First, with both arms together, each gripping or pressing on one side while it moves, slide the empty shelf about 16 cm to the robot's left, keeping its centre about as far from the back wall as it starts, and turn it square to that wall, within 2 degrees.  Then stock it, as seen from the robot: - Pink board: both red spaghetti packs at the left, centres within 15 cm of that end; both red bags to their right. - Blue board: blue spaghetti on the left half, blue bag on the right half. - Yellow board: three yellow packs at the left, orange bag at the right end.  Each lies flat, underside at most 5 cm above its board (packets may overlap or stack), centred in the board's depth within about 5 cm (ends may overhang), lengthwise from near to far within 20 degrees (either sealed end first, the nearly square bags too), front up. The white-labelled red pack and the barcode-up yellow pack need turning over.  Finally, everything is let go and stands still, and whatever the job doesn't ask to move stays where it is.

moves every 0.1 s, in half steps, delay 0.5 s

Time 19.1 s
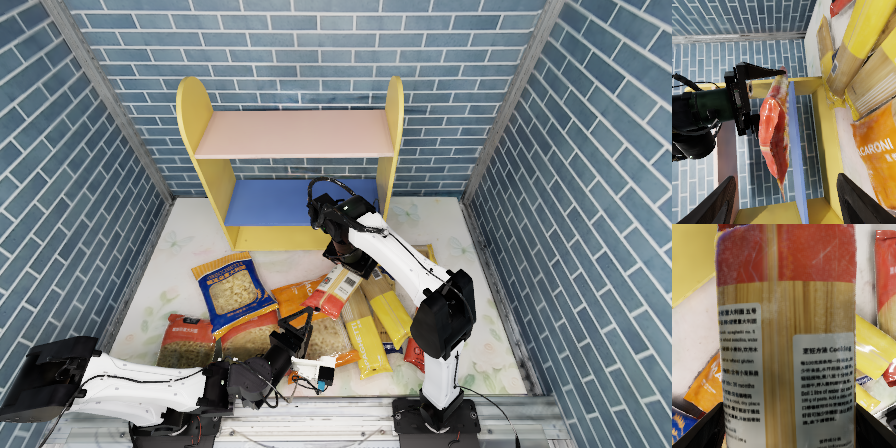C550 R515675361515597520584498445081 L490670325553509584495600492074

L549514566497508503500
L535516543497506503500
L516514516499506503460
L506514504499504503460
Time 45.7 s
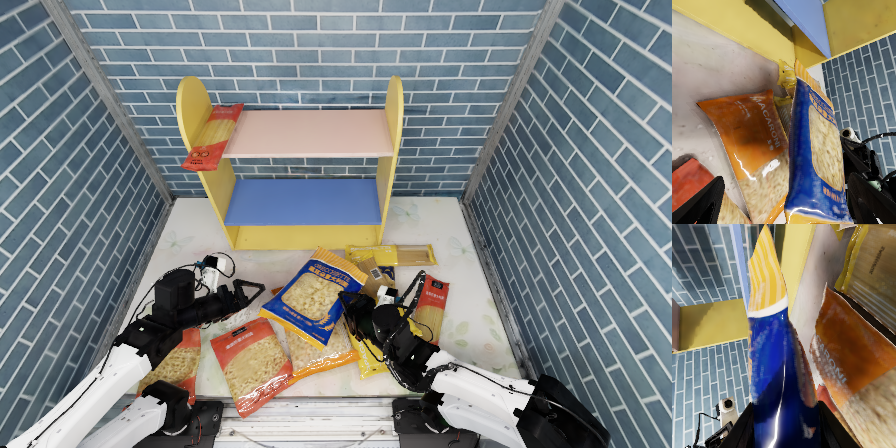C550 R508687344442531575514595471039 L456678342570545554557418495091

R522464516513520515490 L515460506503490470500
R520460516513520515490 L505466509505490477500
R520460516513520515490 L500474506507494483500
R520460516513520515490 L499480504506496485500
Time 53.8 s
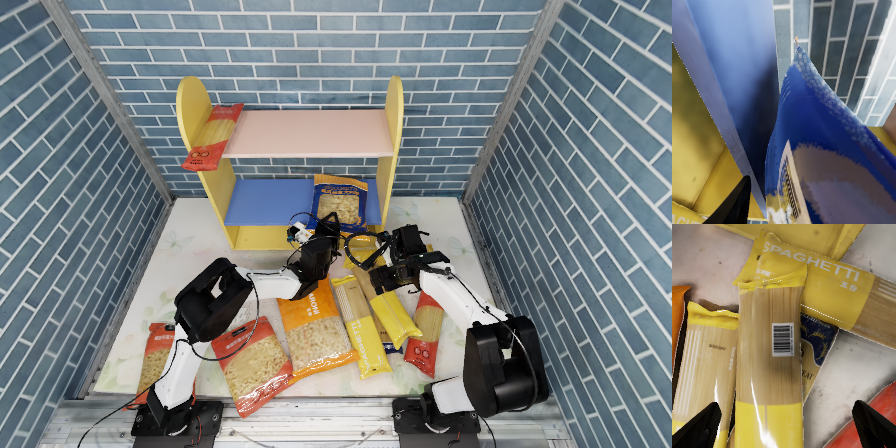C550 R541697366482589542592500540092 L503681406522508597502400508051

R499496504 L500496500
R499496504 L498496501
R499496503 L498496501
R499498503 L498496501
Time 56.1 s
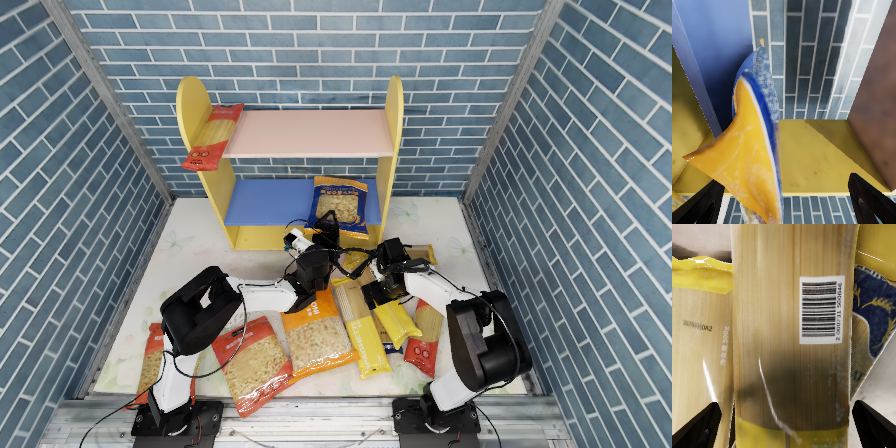C550 R538713361486595528591502541092 L502669395520499598494400500091

R501516491493500498460 L516576543482508516500
R501514491493500498460 L521586525481508519500
R494512487492500503460 L518594492478508522500
R494510487492500503460 L515600470478506522500
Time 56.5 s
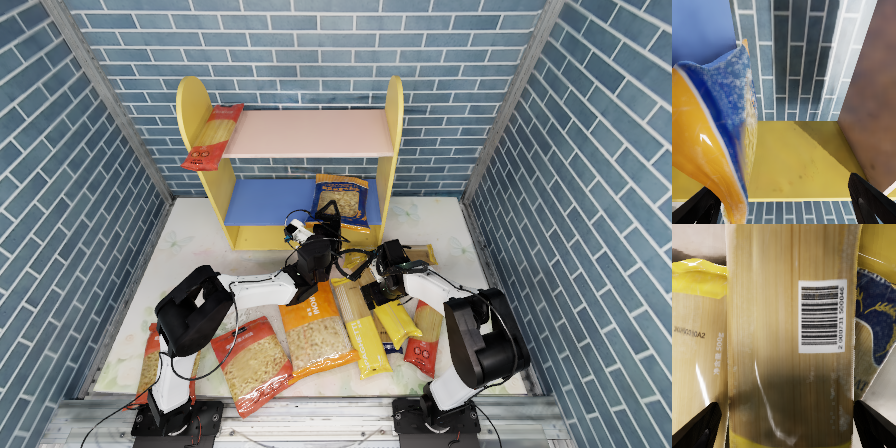C550 R538714361486595529591501540092 L502663399519499598494400500092

R496510487492500501460 L511600431480508530500
R496508487490500501490 L506600397483508537500
R495498485490500501490 L507582374494516565483
R496486482487500500490 L505548370509522585483
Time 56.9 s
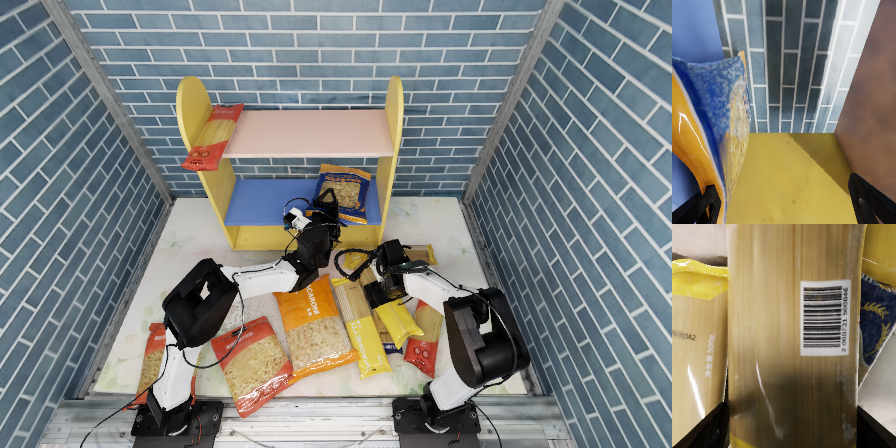C550 R539715362488595530592500540079 L501661406518496598492400498092

R496460482487504500490 L496540379524526610490
R496434482487508500490 L490550387530528629500
R489414491492520503490 L491566389532530641500
R484398501499530503490 L496574387530532648500
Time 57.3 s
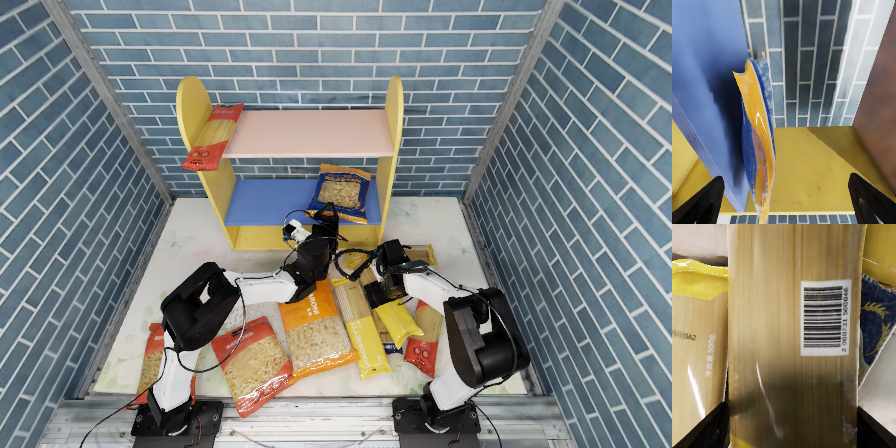C550 R538715362487595530592500540079 L501671398519502598503400502088

R475398508503544503490 L496570387534534647500
R474408511503556503490 L491570391536536648500
R473428507501570504490 L481574399542538646500
R471446501497578503490 L475578405548540646500
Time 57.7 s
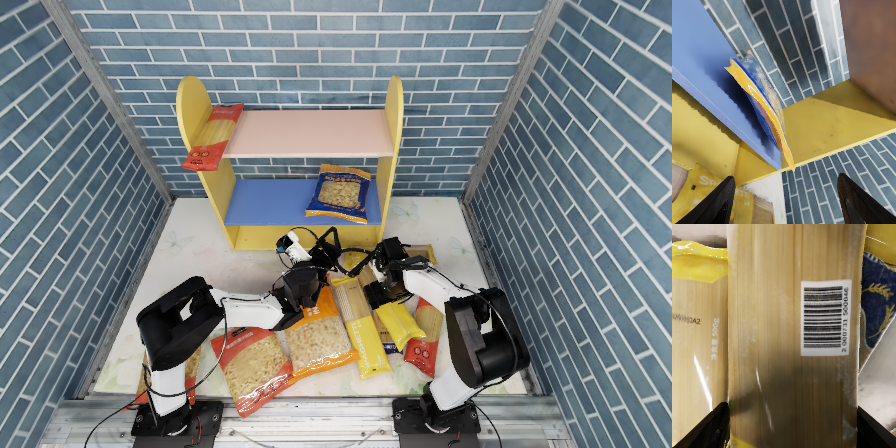C550 R539712359489597523593501538079 L498671381527500596546412487075

R470460499492584503490 L469582411552542643500
R468470500490586501490 L465582415557544639500
R471470501490588501490 L460582418558546637500
R470468499492588501490 L454584425560548636500
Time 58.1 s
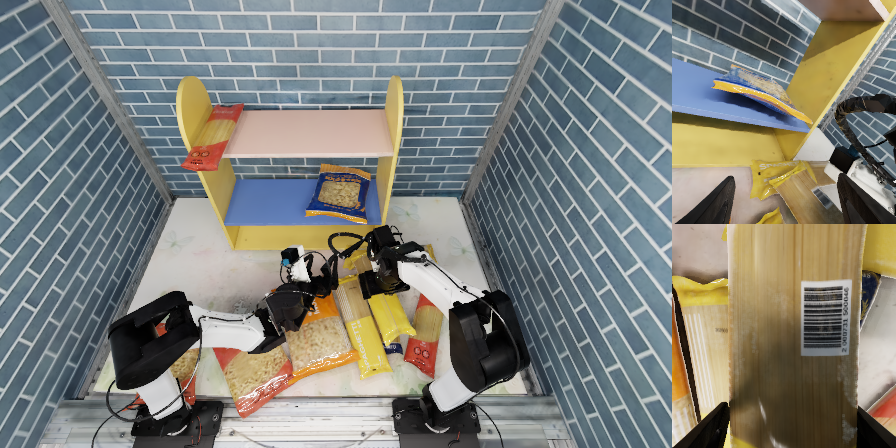C550 R534702359493597522598503521079 L494673367538502592585460466075

R472466499491586499490 L450580430561544634500
R472470497491584499490 L450584432559542632500
R477474495491574497490 L475586424555536627500
R483478493490566495490 L494590418550532620500
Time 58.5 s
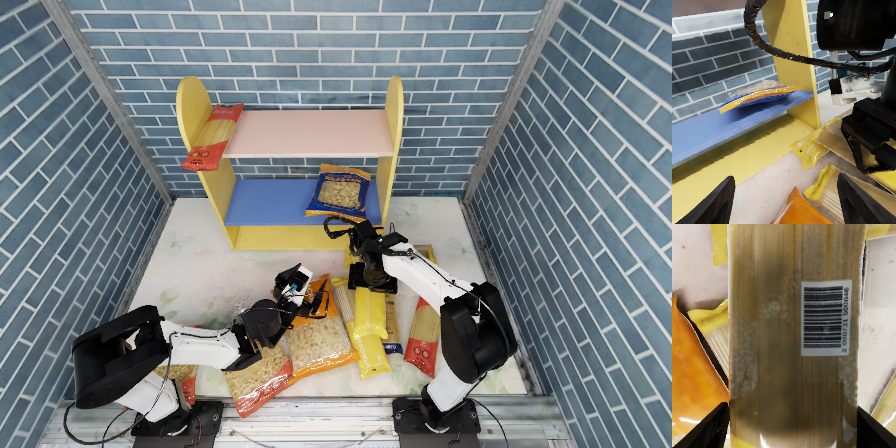C550 R527699358499598517599503485079 L487676356550504587583527451075

R491480492492548494490 L524596412541528604500
R497482492494532494490 L539600409533524592500
R503482491498518494490 L535604427516518573500
R506480492498508494490 L523604448504512556500
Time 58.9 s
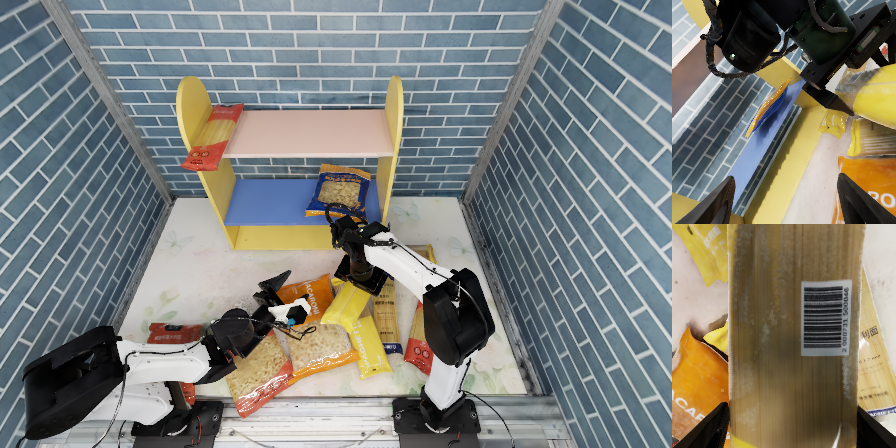C550 R520697359504599511586503449079 L479673348559503581547580463075

R506478494501504496490 L505592471495506542500
R506478494 L498580482492504532500
R507478496 L497570484490504527500
R507478496 L497570484489506523500
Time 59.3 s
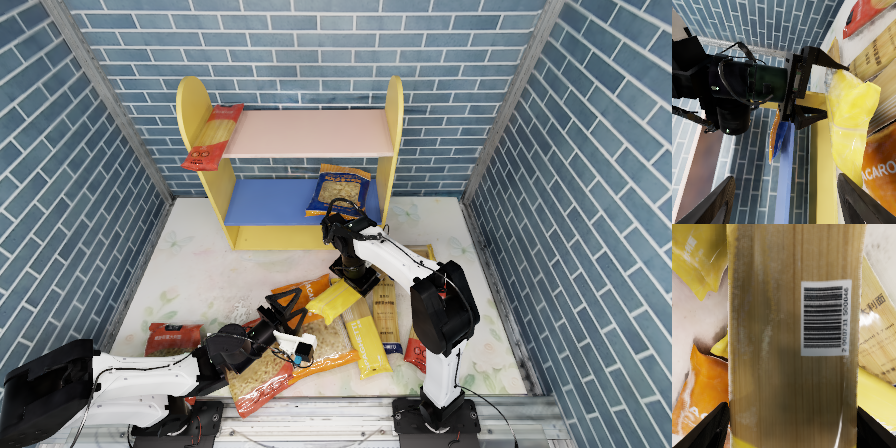C550 R517697359506600506572500431079 L485673336568504573509599486075

R505480496 L497568484487506523500
R506484498 L499568484487506523500
R506490498 L497564484488506521500
R506492500 L496556487489504516500
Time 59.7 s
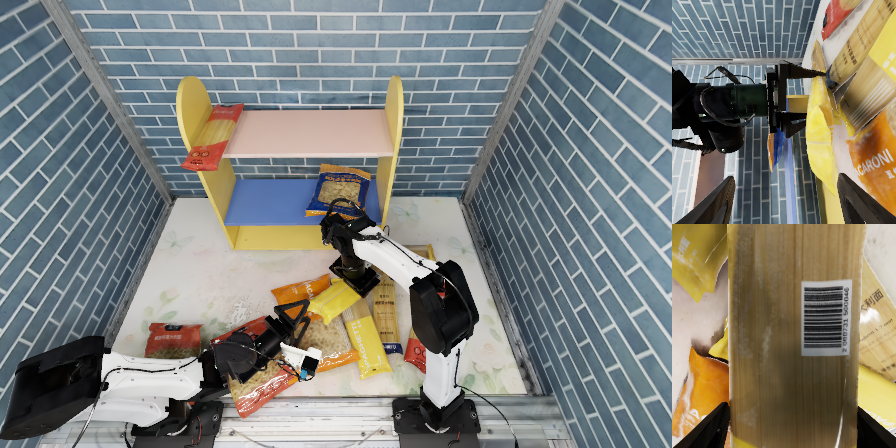C550 R517697359507600505571499429078 L487677333569508572498600491075

R503492501 L492544490491502511500
R501494502 L496528493492502507500
R499494503 L499512496
R499494503
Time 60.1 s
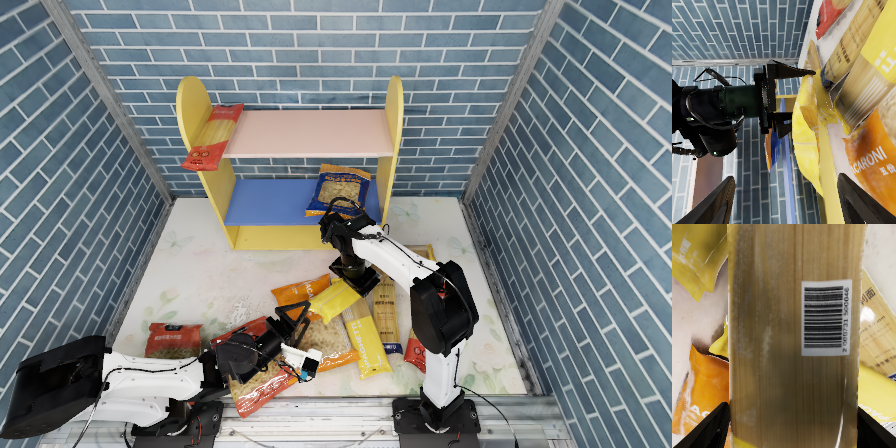C550 R517696358508600505570498429078 L487679332568511572494599491075

R499494503
R499494503 L500494500
R499494503 L500494500
R498496501 L500494500
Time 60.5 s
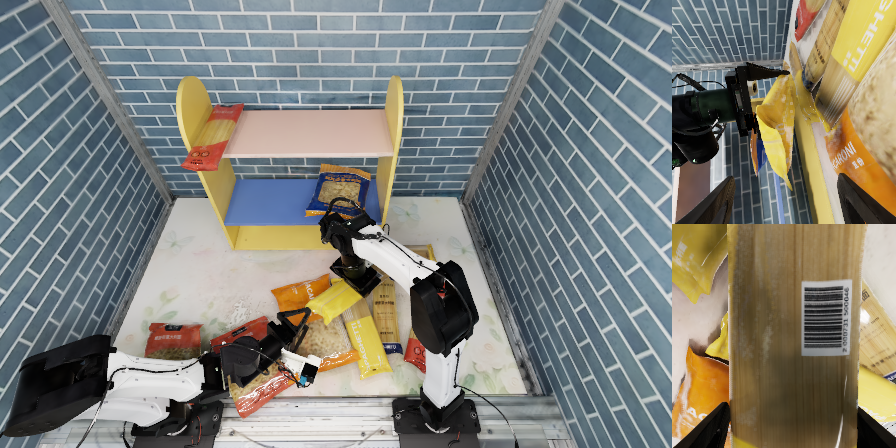C550 R517696358509599505570497429078 L487685331568519571487598486075

L498494501
L500494500
L500494500
L500494500
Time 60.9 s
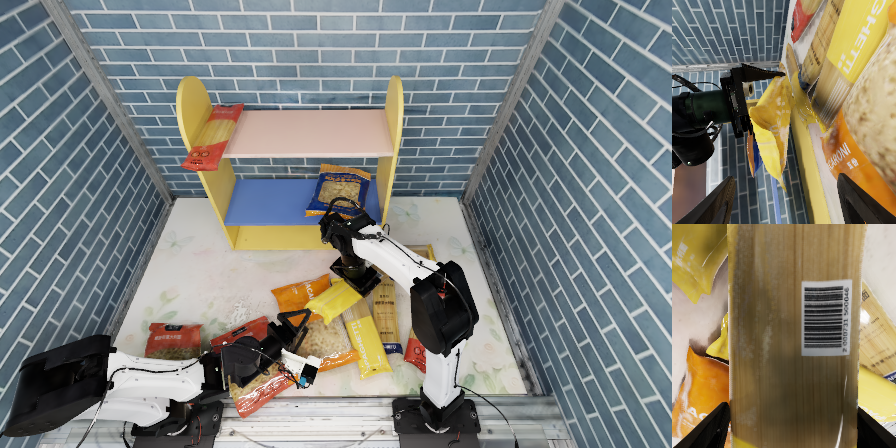C550 R517695358509599505570497429078 L487686331568520570487598485075

L500494500
L500496500
hold
hold
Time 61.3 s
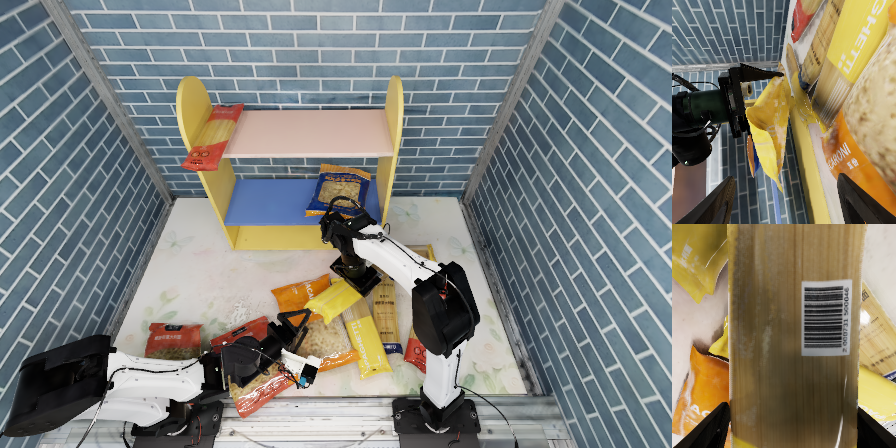C550 R517695358509599506570498429078 L487686331568520570487598485075

hold
L517488513503502495500
L533478525503502491500
L563482551504504492500
L587480577505502490500
L595490591504502492500
L590504588503502497500
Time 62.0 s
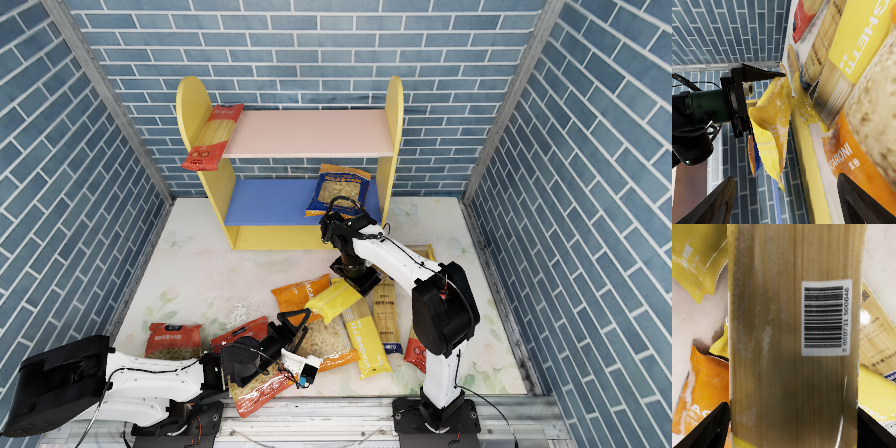C550 R517695358509599506570498429078 L487685331569519570487598485075

L566510565502502499500
L545514546503502501500
L520510523503502503460
L509504514503500503460
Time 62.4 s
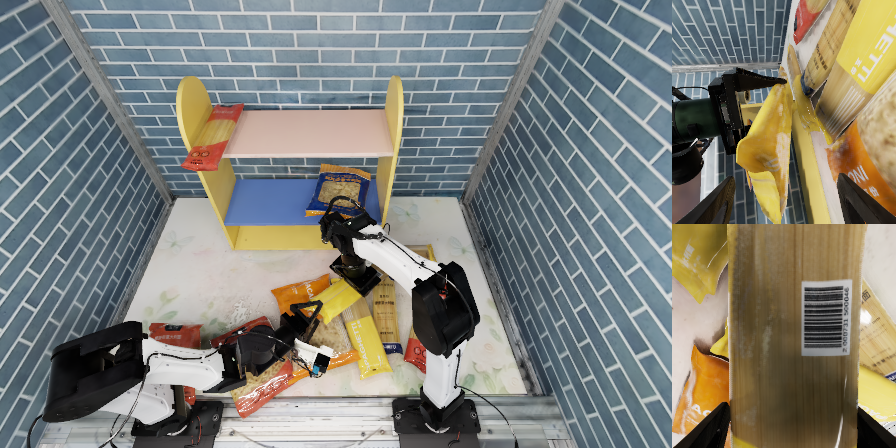C550 R517695358509599506570498429078 L495687338568520570488598484075

L503498509503500501460
R498502494 L498512507500500506463
R498502494 L496520506499500509473
R499502492494500500490 L497520503503502514477
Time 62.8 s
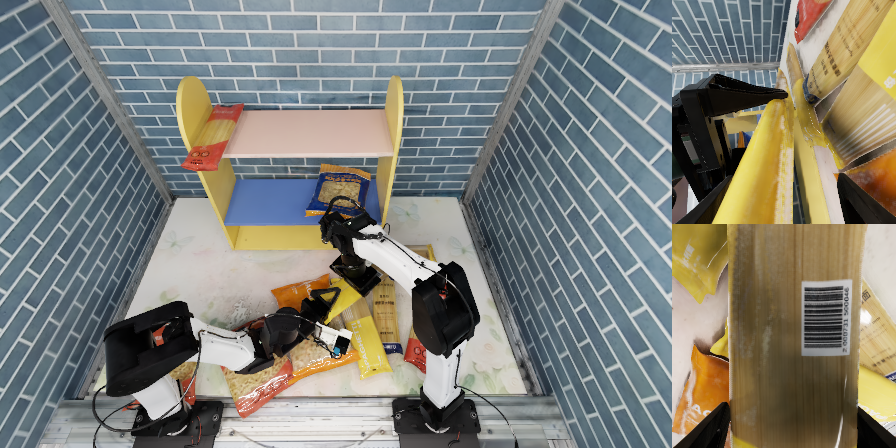C550 R517695358509599506570498429078 L505691347568521570487598483066

R499502492494500500490 L496520501503502514477
R499502492494500500490 L496518499503502514478
R501500491494500500515 L496518501503502514490
R503498491493500498515 L496518501503502514490
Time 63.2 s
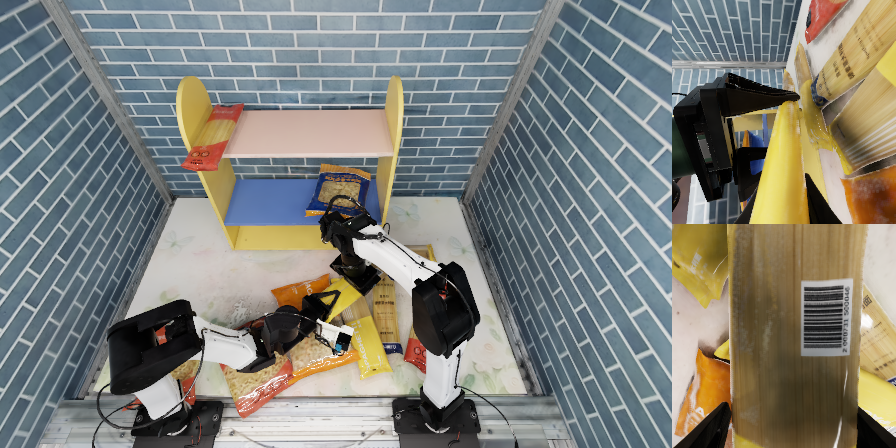C550 R517695360509599508570499429078 L505688349569517571493598483024

R508474491498500494514 L494518502503502514490
R510454499505500490500 L502492506507500502479
R514438504510496486500 L515450512511498484479
R518428509515494480500 L515444514510498478480
R534458512515486480500 L511446513498492467490
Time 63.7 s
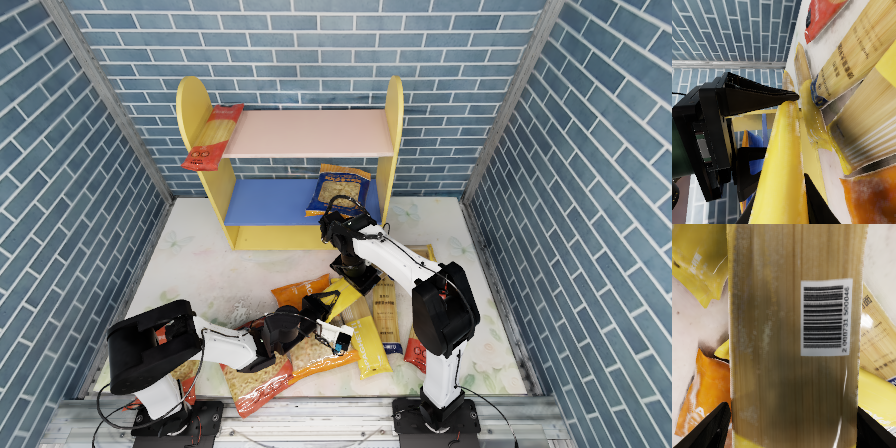C550 R517694359509599507570499429085 L505690348568520570490598482022

R547492514513478481500 L509446514487488456490
R559522514509472482500 L499448515467476433490
R563538519510468484500 L490448516450468413490
R565542531513468487500 L480450517434458396490
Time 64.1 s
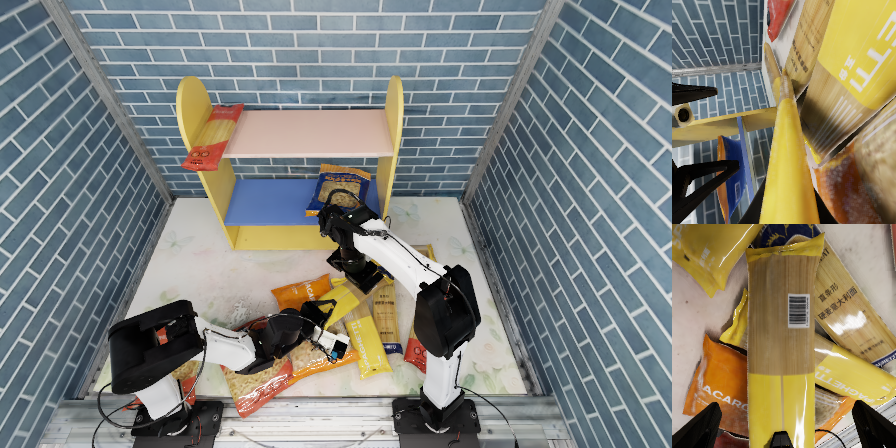C550 R516686358508599507571499430092 L503698347566530568478595479021

R561540537515466489500 L470454516424452384490
R553538539518462490500 L461458517419448377490
R549540539520460491500 L459456516418448373490
R542546539520458491500 L457454516420448373490
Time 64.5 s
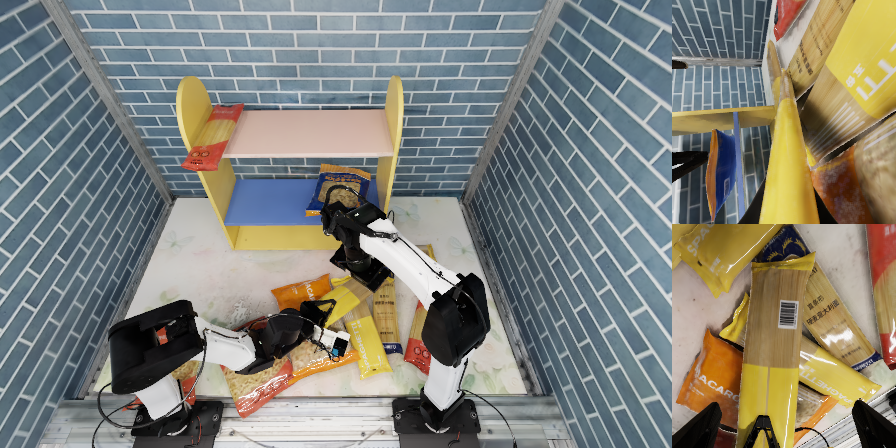C550 R521681355511599511578498437092 L502697347566530569490594468021

R539550540520458491500 L454456515420448373490
R531554542523456492500 L453460516422448372490
R526558542523454492500 L452462514424448371490
R523558539523452494500 L452464514426450371490
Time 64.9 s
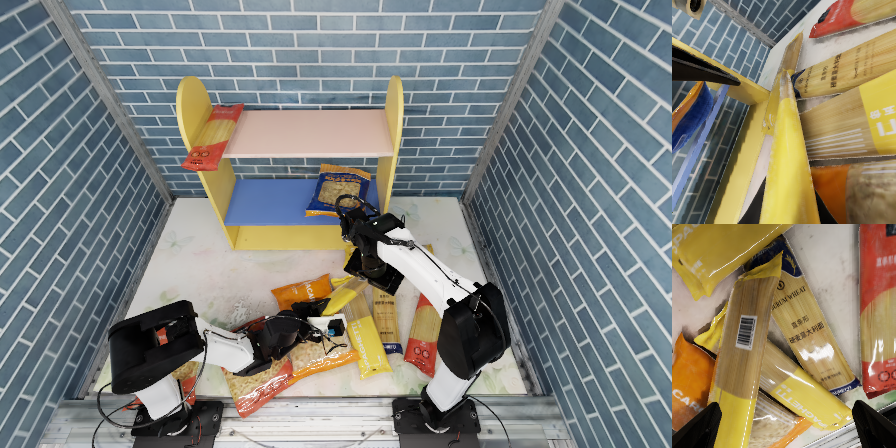C550 R530686355511598514586498449092 L499698348563529573538570440020

R520556540522452497500 L452462514427450370490
R517550539522458497500 L454462513431452367490
R514544537520464498500 L456462513433450366490
R511532534518474498500 L454460513434450366490
